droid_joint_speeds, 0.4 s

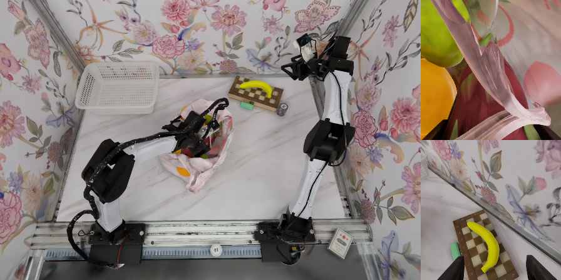R joints -16 138 142 -51 -48 -38, 592 -346 245, 64 59 -49, 67 -74 -2, 59. L joints -41 112 74 -23 -2 20, 355 7 54, 39 -28 -88, -83 -53 -19, 83. Camera -89 -37 931, 46 0 -89, -1 -100 -1

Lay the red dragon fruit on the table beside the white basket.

[0.00, 0.00, -0.01, 0.00, 0.00, 0.00, 0.36, -0.15, 0.15, 0.83, -1.25, -0.36, -0.05, 0.17]
